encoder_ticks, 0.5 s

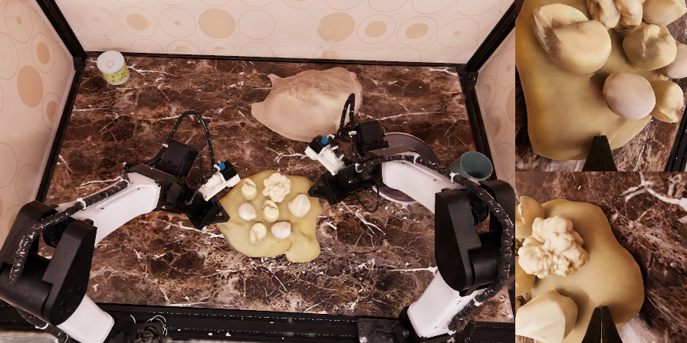R joints 17 106 59 -30 -37 -21, 324 -133 43, 5 63 -77, 61 -64 -48, 3. L joints -25 102 54 -30 37 21, 261 80 47, -8 -62 -78, -73 -50 47, 1. Camera -2 8 866, 42 -1 -91, -1 -100 0
2238,3252,2722,1706,1625,1814,3,1762,3205,2663,1709,2469,2286,1

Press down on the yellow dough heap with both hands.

2235,3260,2711,1686,1649,1806,3,1759,3219,2646,1684,2426,2288,1
